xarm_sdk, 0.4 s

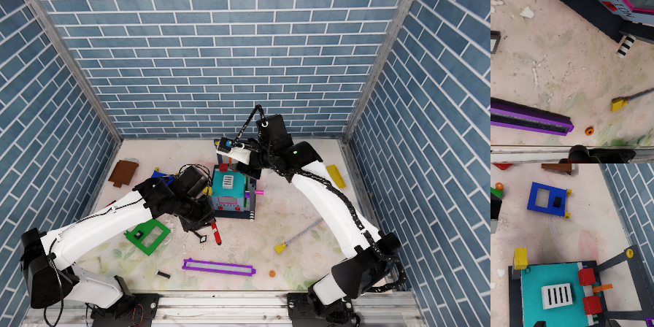R 331 -46 328, 41 68 -60, 90 -22 37, 39. L 206 33 184, 12 -40 -91, 45 -79 41, 14. Camera -120 -86 875, 63 1 -78, 0 -100 -2
right.set_servo_cartesian([330.8, -46.2, 327.6, 148.8, -45.1, 99.6])
right.set_gripper_position(347)
left.set_servo_cartesian([206.5, 32.8, 183.9, 155.7, 4.6, 27.5])
left.set_gripper_position(122)

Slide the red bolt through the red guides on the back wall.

right.set_servo_cartesian([324.5, -47.6, 326.3, 146.2, -44.2, 101.6])
right.set_gripper_position(354)
left.set_servo_cartesian([254.8, 43.2, 208.5, 153.9, 7.3, 41.8])
left.set_gripper_position(0)
